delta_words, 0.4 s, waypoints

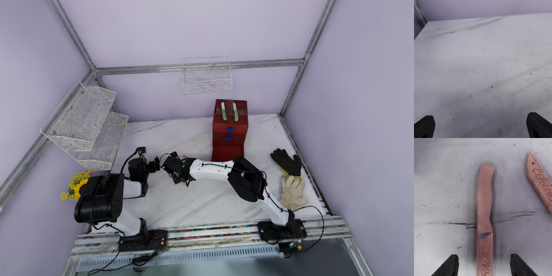R -153 806 409, -23 87 44, 89 0 46, 50. L -339 774 484, -14 43 89, 99 7 12, 89. Camera 847, -1 78 63, 100 2 0

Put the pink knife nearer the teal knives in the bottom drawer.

R left 1 down 23 away 9 ccw 1 open 1 L right 0 tipaway 0 open 1
